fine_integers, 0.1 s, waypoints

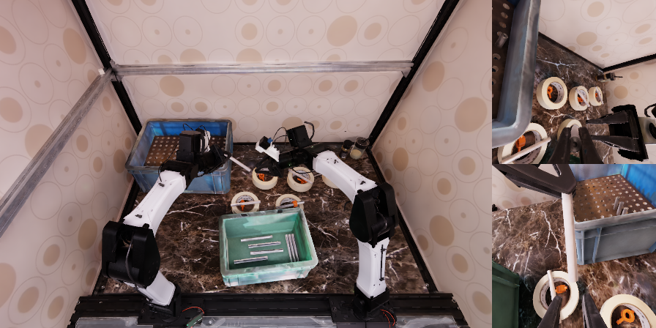R 427 15 205, 11 85 -51, 98 -18 -10, 19. L 441 132 254, 63 -61 -49, -4 -65 76, 11. Camera -126 66 886, 64 0 -77, -1 -100 0
42653,1513,20483,-17672,-13956,-9136,1881,44112,13190,25424,21608,3072,7886,1090

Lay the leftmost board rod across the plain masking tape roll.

42391,2278,24874,-16137,-14130,-10201,1966,43336,12761,27167,21163,2641,8236,0
